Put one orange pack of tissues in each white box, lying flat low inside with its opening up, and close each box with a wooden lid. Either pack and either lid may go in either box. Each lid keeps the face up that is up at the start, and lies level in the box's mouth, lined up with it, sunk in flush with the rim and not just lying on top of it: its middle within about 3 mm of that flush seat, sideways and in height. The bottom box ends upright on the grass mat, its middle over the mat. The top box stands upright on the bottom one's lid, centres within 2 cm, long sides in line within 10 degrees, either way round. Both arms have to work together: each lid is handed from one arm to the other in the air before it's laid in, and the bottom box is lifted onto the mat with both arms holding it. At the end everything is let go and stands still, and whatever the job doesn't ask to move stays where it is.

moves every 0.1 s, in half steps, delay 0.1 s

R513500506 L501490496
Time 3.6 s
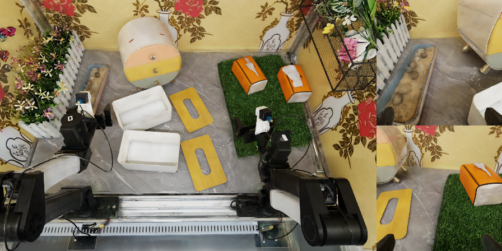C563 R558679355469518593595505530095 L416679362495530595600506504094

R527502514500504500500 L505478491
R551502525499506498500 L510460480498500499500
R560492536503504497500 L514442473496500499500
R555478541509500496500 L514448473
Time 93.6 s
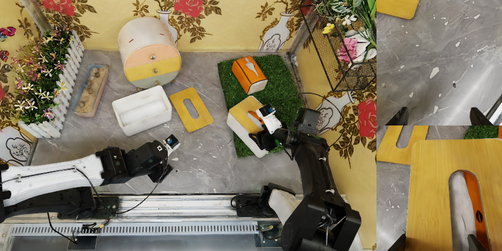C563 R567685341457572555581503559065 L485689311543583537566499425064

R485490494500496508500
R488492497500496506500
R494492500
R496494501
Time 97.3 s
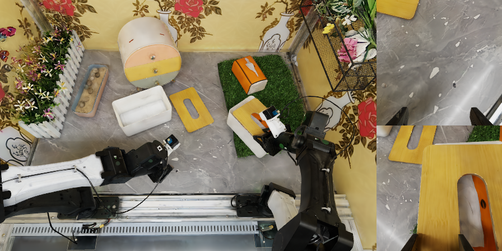C563 R566679335456572554580504560044 L485689311543583537566499425064

R501484473498492493490
R501482475500494492490
R503480476502494492490
R502480480502494492490
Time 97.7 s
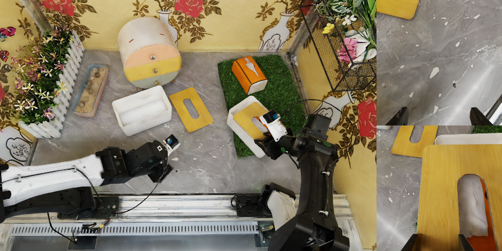C563 R567679331457573552579503561044 L485689311543583537566499425064

R501482484500494494490
R497482489499494496490
R498482491
R500482494
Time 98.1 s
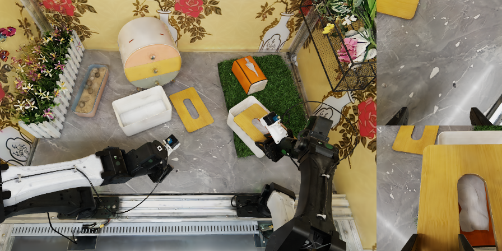C563 R567679330457574552579502562044 L485689311543583537566499425064

R499482496
R501484496
R501490496
R499498496
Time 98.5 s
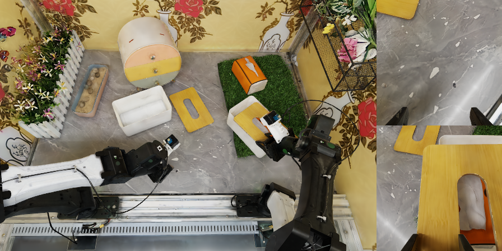C563 R567677329457574552578501563044 L485689311543583537566499425064

hold
hold
hold
hold
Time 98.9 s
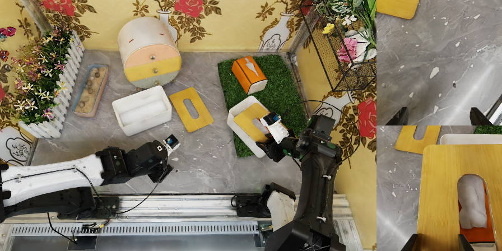C563 R567677329457575551578501563044 L485689311543583537566499425064

R500502508501502502490
R498504514501502504490
R497508524498502508490
R498510530497504510490
R497508526499504510490
R495506526502504509490
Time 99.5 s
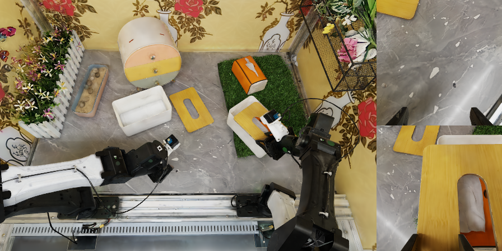C563 R567678331457575550578503562044 L485689311543583537566499425064

R493506525503502505490
R491508524503500505490
R493512519
R496516515
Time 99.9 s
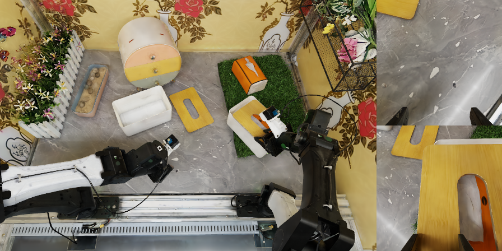C563 R567678334456574551578504562044 L485689311543583537566499425064

R496518515
R495520511
R496522507
R496518505
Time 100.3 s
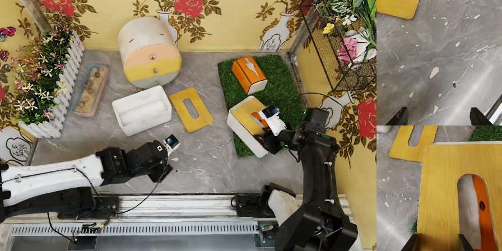C563 R567679336455573551578504562044 L485689311543583537566499425064

R495516503
R496516501
R496516499
R496516499
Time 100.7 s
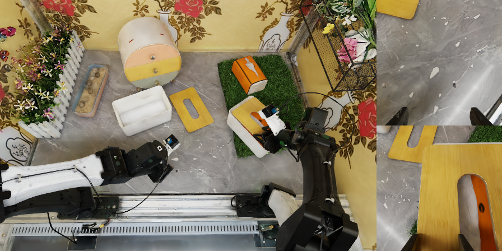C563 R567679337455573552578504562044 L485689311543583537566499425064

R497516497
R497512497
R500506500
hold
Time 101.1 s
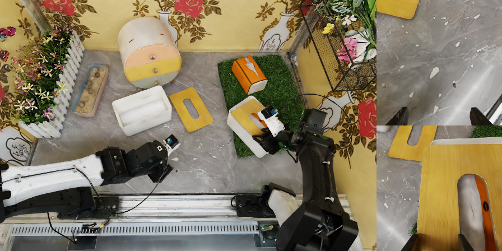C563 R566681336455573551579506562044 L485689311543583537566499425064

hold
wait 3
R499502504
R498502508
R497502512
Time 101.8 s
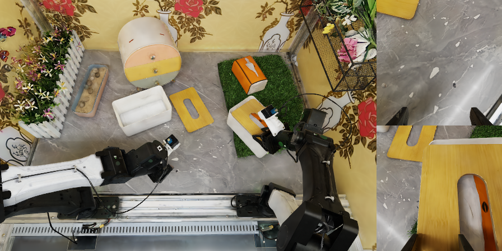C563 R566681337455573551579506562044 L485689311543583537566499425064

R496502515
R497500518
R497498518
R499496516
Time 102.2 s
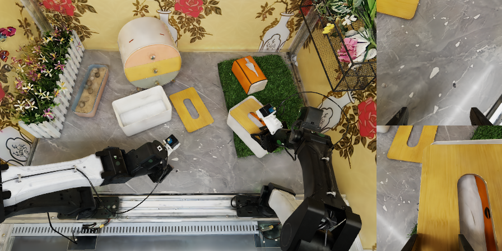C563 R565682338454573550578507562044 L485689311543583537566499425064

R502494515
R502494513
R504494509
R504494507
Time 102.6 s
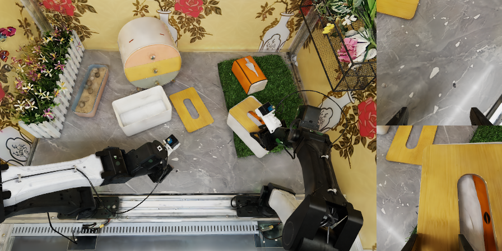C563 R565682340454573550578507562044 L485689311543583537566499425064

R503494505
R503494505
R503494505
R503494505
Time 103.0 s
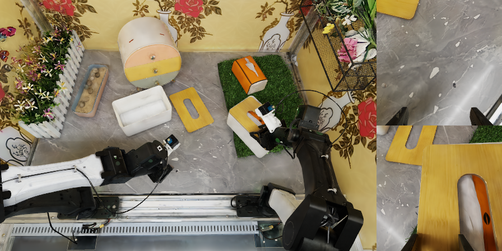C563 R565682340454573550578507562044 L485689311543583537566499425064

R503494505
R503494505
R503494503
R501496502
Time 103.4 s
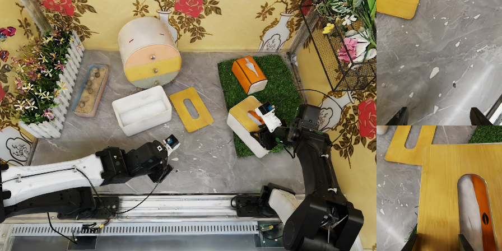C563 R565682340454573550578506562044 L485689311543583537566499425064

R501496502
R501496502
R501496502
R501496502
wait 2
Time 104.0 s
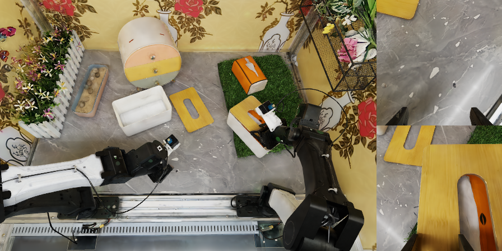C563 R565681341455574551579506562044 L485689311543583537566499425064

hold
hold
R498502499499500502514
R498502499499500502512
R499502498499500502509
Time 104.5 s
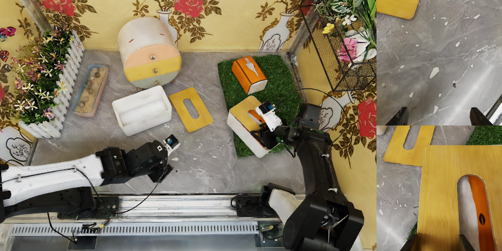C563 R565681341455573551579505562050 L485689311543583537566499425064

R497502495
R495504495
R495502495
R495508495502500501531
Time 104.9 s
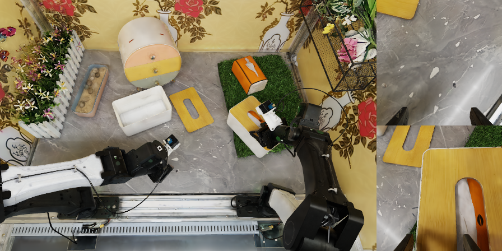C563 R565681341455573552579505562055 L485689311543583537566499425064

R493512494504500501531
R491520493508500500525
R491526493509500498509
R492520498506500500505
